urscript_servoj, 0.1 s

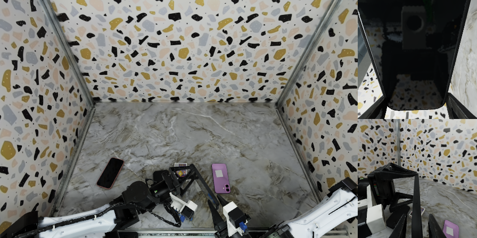R joints 117 57 39 -12 88 26, 59 -55 289, 88 47 0, 47 -88 8, 29. L joints -63 52 18 39 -3 90, 154 11 268, 49 -86 10, 5 -8 -100, 74. Camera -138 62 889, 65 -1 -76, 0 -100 1
servoj([2.0440, 0.9951, 0.6846, -0.2089, 1.5360, 0.4465]) # right
rq_move(176) # right
servoj([-1.0920, 0.9081, 0.3106, 0.6841, -0.0464, 1.5713]) # left
rq_move(52) # left

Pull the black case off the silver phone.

rq_move(174) # right
servoj([-1.0916, 0.9075, 0.3092, 0.6775, -0.0456, 1.5689]) # left
rq_move(104) # left
